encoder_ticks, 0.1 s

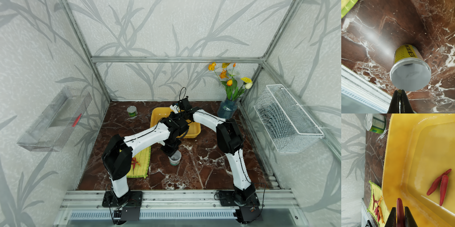R joints 32 132 106 -25 -35 38, 436 79 113, 14 77 -63, 18 -64 -74, 11. L joints -48 102 85 -72 3 -99, 203 49 129, -7 -5 -100, 77 -64 -2, 2. Camera -128 59 868, 64 -1 -76, 0 -100 0
2413,3548,3255,1763,1650,2475,11,1501,3214,3017,1228,2087,918,2

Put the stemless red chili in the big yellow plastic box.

2401,3605,3297,1697,1704,2436,6,1473,3258,3037,1257,2050,841,0
